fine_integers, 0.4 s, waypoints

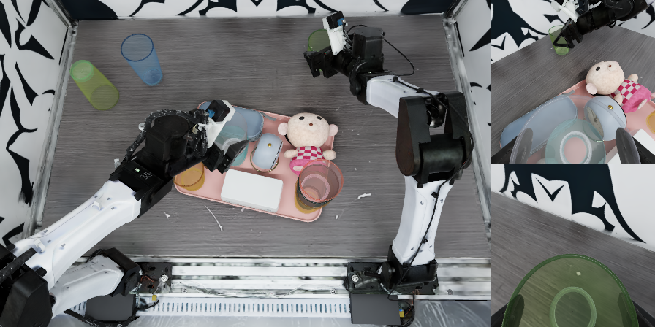R 591 -178 68, 75 43 -50, 50 -87 0, 89. L 306 59 174, 59 -65 -48, -75 -66 -1, 82. Camera 2 1 873, 31 3 -95, 0 -100 -3
59081,-17805,6832,-24299,-6430,-14104,8887,30584,5919,17405,21870,-9932,13033,8248

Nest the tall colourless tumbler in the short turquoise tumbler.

59802,-17430,7069,-24417,-6387,-14017,8980,30670,5840,16553,21897,-9940,12990,7544
